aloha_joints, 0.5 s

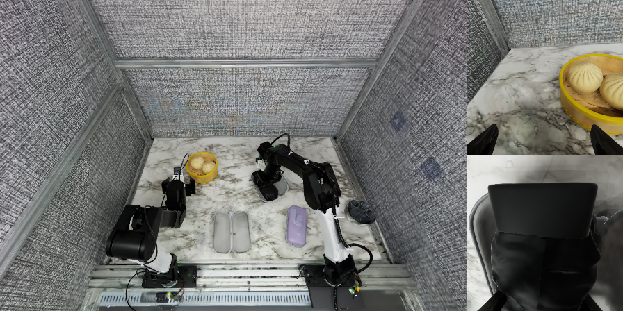R joints 24 133 107 -62 -9 4, 398 -93 33, -5 14 -99, 36 -92 -15, 56. L joints -6 89 21 48 -17 3, 383 315 108, 92 20 -34, 16 -98 -14, 92. Camera -125 60 905, 63 0 -77, 0 -100 -1
[-0.101, 1.560, 0.362, 0.832, -0.304, 0.047, 1.00, 0.422, 2.324, 1.862, -1.088, -0.157, 0.064, 0.60]

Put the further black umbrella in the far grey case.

[-0.101, 1.560, 0.362, 0.832, -0.304, 0.047, 1.00, 0.425, 2.332, 1.856, -1.083, -0.148, 0.071, 0.56]
